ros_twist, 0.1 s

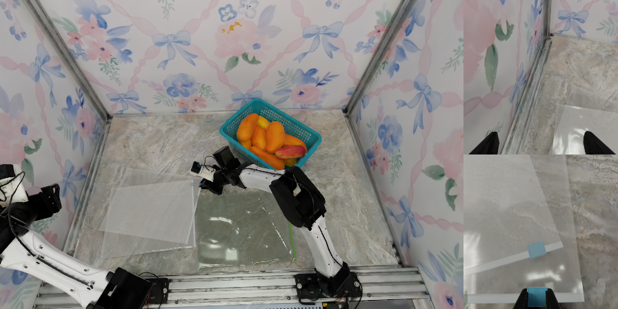R 368 106 14, 10 72 -68, 98 -19 -5, 14. L 209 494 318, 82 21 -53, 25 -97 1, 75. Camera -85 -2 918, 55 -1 -84, -3 -100 -1

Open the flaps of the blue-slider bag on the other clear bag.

right_twist: {linear: {x: 0.008, y: 0.009, z: 0.048}, angular: {x: 0.08, y: -0.04, z: -0.01}}
right_gripper: {position: 0.000}
left_twist: {linear: {x: 0.000, y: 0.000, z: 0.000}, angular: {x: 0.00, y: 0.00, z: 0.00}}
left_gripper: {position: 0.075}
